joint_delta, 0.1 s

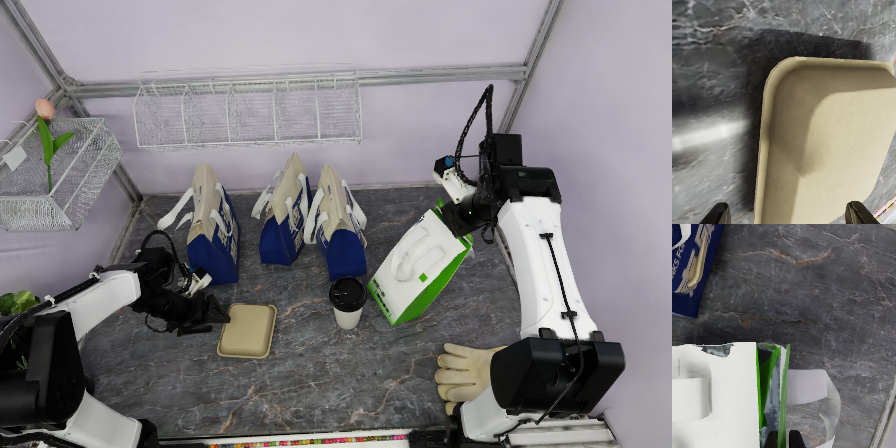R joints -6 90 101 -71 -10 -30, 371 -320 272, 49 11 -86, 39 -91 10, 4. L joints 1 93 54 -50 34 -1, 266 213 60, 1 -56 -83, 3 -83 56, 61. Camera -88 -67 824, 64 -1 -77, -4 -100 -2

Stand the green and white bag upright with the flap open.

R524470478516502545497 L500500500500500500501
